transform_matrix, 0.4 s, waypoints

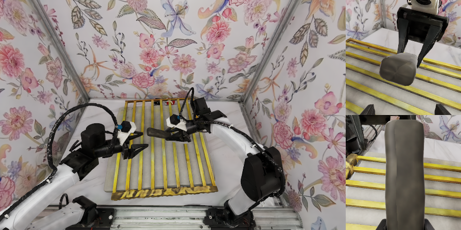R 279 -28 242, -10 90 -42, 98 16 9, 31. L 237 79 266, 42 -86 -27, -89 -45 4, 63. Camera -126 -41 842, 66 -1 -75, 0 -100 1
right matrix: -0.151 0.983 -0.103 0.279 0.407 0.157 0.900 -0.028 0.901 0.094 -0.424 0.242; gripper: 0.031
left matrix: 0.154 -0.893 0.424 0.237 -0.227 -0.449 -0.864 0.079 0.962 0.037 -0.272 0.266; gripper: 0.063

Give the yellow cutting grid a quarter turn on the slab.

right matrix: -0.178 0.955 0.238 0.329 0.420 -0.145 0.896 -0.075 0.890 0.259 -0.376 0.274; gripper: 0.000
left matrix: 0.595 -0.617 0.515 0.278 -0.261 -0.755 -0.602 0.065 0.760 0.224 -0.610 0.221; gripper: 0.058
